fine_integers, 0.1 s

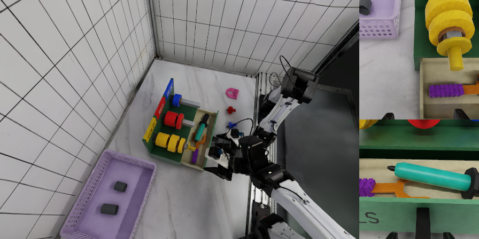R 231 -14 45, 98 0 -22, -1 -100 0, 42. L 264 139 150, 81 -2 -59, -2 -100 0, 49. Camera 317 346 798, 15 -48 -86, -96 -28 -1
23113,-1428,4518,-24486,105,-19677,4231,26381,13889,14993,27868,-316,14208,4881

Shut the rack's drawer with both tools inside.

23156,-1572,4630,-24477,190,-19779,4268,26374,13881,15014,27879,-340,14208,4982
